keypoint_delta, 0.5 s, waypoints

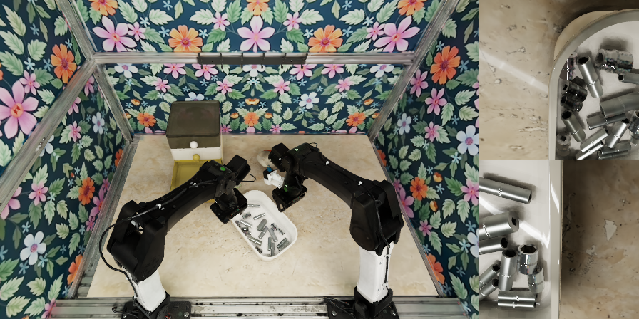R 157 780 422, -6 99 -12, 79 12 60, 39. L -16 766 376, 19 98 -1, 78 -14 61, 41. Camera 884, 0 78 63, 100 0 0

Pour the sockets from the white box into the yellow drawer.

R499492504488500507494501513 L501503498495503489501498494
